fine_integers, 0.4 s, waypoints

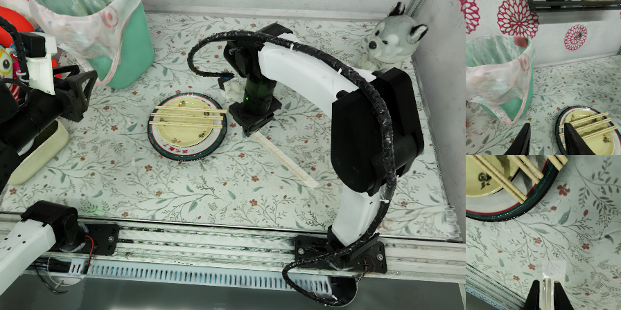R 261 -90 100, -10 8 -99, 66 -74 -13, 13. L 264 238 272, 92 -28 -27, -30 -96 0, 36. Camera -98 -76 717, 43 3 -90, 6 -100 -1
26138,-9046,10036,-28314,-10791,1068,1275,26419,23784,27185,23476,-3560,17720,3569

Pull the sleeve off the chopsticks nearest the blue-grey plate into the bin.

30921,-15103,12690,-30516,-919,1079,0,24496,16010,24306,22239,-4827,18362,3616
